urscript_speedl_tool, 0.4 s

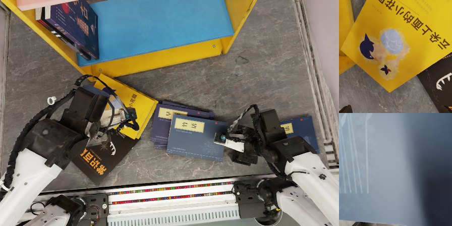R 214 742 30, -32 94 8, 23 0 97, 70. L -207 613 106, -9 92 38, 18 39 -90, 85. Camera 756, 0 98 18, 100 0 0

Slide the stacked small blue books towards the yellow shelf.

speedl(in_tool([0.031, 0.013, -0.014, 0.00, 0.00, 0.00]), a=5) # right
rq_move(61) # right
speedl(in_tool([0.000, 0.000, 0.000, 0.00, 0.00, 0.00]), a=5) # left
rq_move(19) # left
